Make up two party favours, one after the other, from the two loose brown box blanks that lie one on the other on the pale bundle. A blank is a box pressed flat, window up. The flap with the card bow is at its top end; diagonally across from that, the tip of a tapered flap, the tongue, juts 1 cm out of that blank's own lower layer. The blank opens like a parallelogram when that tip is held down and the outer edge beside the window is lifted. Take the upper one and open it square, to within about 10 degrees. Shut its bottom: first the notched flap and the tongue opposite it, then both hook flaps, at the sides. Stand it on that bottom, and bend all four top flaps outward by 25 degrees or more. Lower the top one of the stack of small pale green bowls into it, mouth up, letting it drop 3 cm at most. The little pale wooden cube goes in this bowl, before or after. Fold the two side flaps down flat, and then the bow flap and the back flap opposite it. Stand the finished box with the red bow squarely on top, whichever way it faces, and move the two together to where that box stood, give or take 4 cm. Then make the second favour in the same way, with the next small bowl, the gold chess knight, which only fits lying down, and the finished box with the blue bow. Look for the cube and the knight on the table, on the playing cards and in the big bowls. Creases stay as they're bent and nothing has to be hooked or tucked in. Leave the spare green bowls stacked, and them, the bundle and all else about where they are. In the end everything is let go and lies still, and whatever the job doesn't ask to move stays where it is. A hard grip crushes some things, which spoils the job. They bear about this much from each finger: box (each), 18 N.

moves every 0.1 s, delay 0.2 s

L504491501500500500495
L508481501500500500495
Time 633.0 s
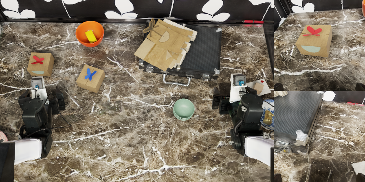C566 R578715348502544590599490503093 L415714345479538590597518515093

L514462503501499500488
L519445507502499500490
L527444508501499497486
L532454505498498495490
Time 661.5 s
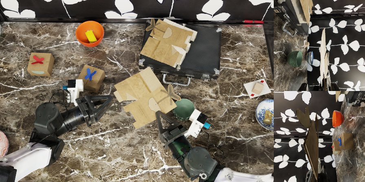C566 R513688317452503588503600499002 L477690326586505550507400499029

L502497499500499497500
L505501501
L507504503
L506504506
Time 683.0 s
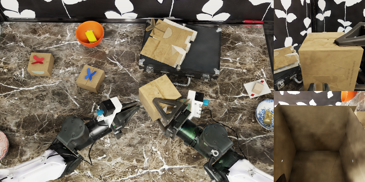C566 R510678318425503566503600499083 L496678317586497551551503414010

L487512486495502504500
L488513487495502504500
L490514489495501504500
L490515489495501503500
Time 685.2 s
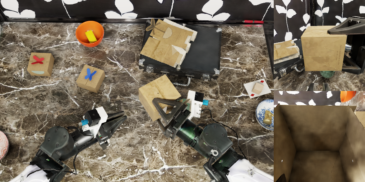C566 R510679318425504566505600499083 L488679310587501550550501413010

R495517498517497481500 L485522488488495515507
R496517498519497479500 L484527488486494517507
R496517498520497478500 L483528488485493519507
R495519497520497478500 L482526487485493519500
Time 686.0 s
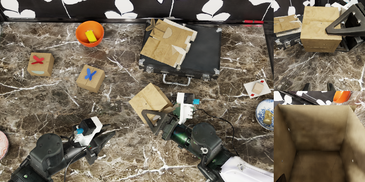C566 R505690317423516562540588527083 L478685300579530553557498418021

R498520502520499477500 L472528478483492524506
R498518502520500478500 L471527477483492524500
R498517503521500478500 L477519485488493518500
R498516504521500478500 L483511492493495511500
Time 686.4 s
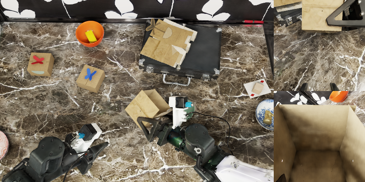C566 R504697316425523562556571542083 L472691294569552551561498421028

R499515505521500478500 L490505497497496506500
R498512505522499479500 L494499500499497503500
R497512505522499480500 L497495501
R496512506522500480500 L498494501
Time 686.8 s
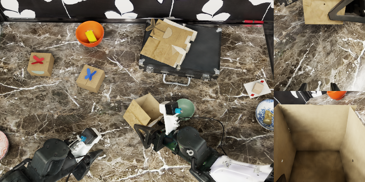C566 R502705315429530563569548555083 L468695291560563549563499423029

R496512507522500481500 L499493502
R496512508523500482500 L500495501
R496512509520500486500 L500497501
R496510509517501490500
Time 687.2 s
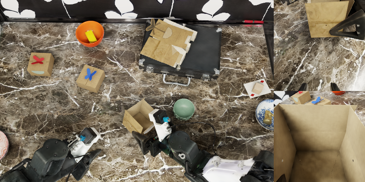C566 R501714313433537565574521564083 L467695291559564550565500424029

R497506509515501494500
R497497509512502498500
R498495509509502501500
R498495507507502503500
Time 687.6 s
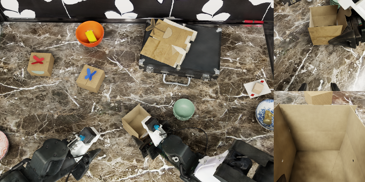C566 R501722314438539567574501568083 L467694291558564550565500424029

R498498506505502504500
R499500505503502503500
R499498505503502504500
R499498505503502504500
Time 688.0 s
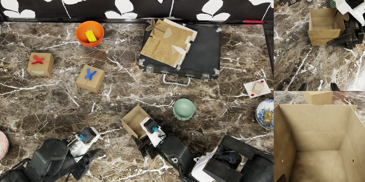C566 R501724314438537569574498568083 L467694291558564550565500424029

R500501504503502503500
R500500504503502503500
R500497504502502503500
R501496504502502502500
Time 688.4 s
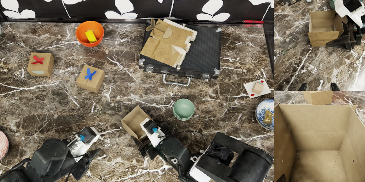C566 R500726315437536569574498568083 L467694291558564550565500424029

R501496503501502502500
R501496503501502502500
R501496503501502502500
R501497503
R501497503
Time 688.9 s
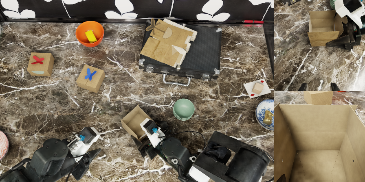C566 R500726315437535570574498568083 L467694291558564550565500424029

R501499502
hold
hold
hold
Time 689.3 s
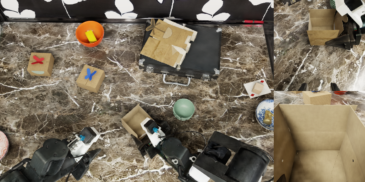C566 R500725316438533571574498567083 L467694291558564550565500424029

hold
R500503500
R500504500
R500507500
R500507500
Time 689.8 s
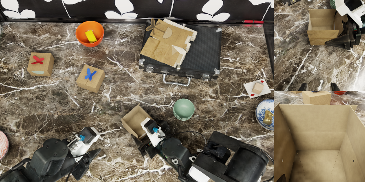C566 R500725316438534571574498567083 L467694291558564550565500424029

R500506500
R500508500
R501511500
R501512499
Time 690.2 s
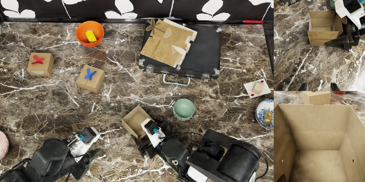C566 R500726316438532571575498566083 L467694291558564550565500424029

R500500500500500500500
R500500500500500500500
hold
hold
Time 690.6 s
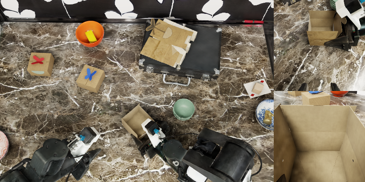C566 R500726316437529572575498566083 L467694291558564550565500424029

R500501500500500500510
R500501500500500499510
R500501500500500500507
hold
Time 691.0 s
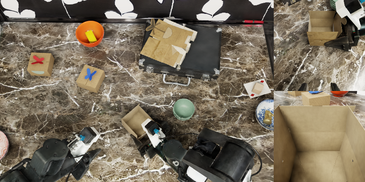C566 R500726316437529572575498566089 L467694291558564550565500424029

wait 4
R507493493498500498500
R513487486497500497500
R519480481495500495500
R520478478494499494500
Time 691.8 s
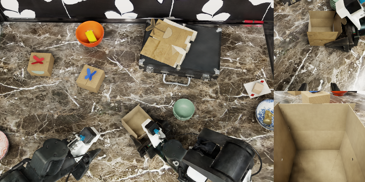C566 R501726316438530572575498566092 L467694291558564550565500424029

R517487480491499491500
R516498483489499487500
R514507486487500484500
R511508488486500483500
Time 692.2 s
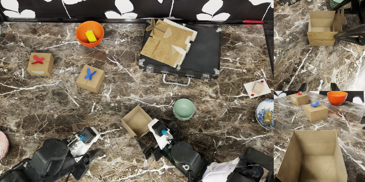C566 R505713311437529572575500566092 L467694291558564550565500424029

R507503490486499484500
R507499491485499484500
R507497491484499483500
R508495490483499483500
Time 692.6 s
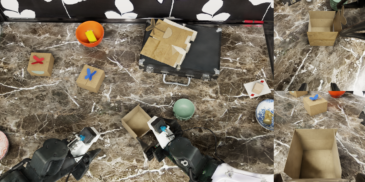C566 R506709310441542569575498566092 L467694291558564550565500424029

R508495491482499482500
R508495491480498481500
R506496493478498479495
R505497494476498478495
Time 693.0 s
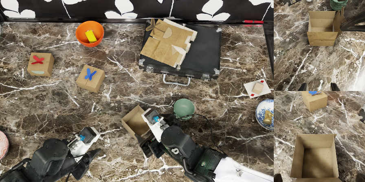C566 R505702311447556563575497566092 L467694291558564550565500424029

R505504495475499476494
R506507493474499475494
R506509493473499475494
R507509493473499476494
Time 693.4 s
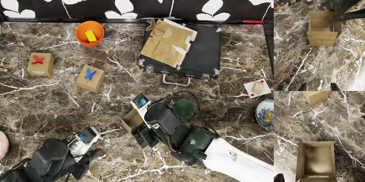C566 R501696314457574552575497566086 L467694291558564550565500424029

R508511493473499476494
R508512492473499476494
R508515491473499476494
R509516490473498476494
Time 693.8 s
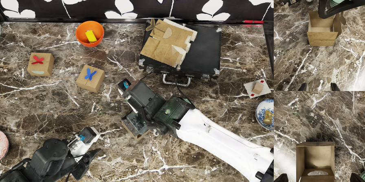C566 R497697319473590535575497566077 L467694291558564550565500424029

R513523486473498476494
R517527483474499477494
R520521479479498482494
R521517479484498487494
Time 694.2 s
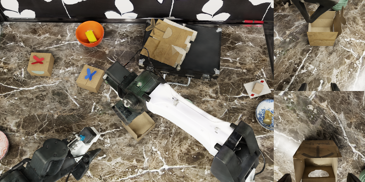C566 R494702323489598516575497566068 L467694291558564550565500424029

R518512481489498492494
R514510485492498495494
R513510486493498496494
R512510487494498496494
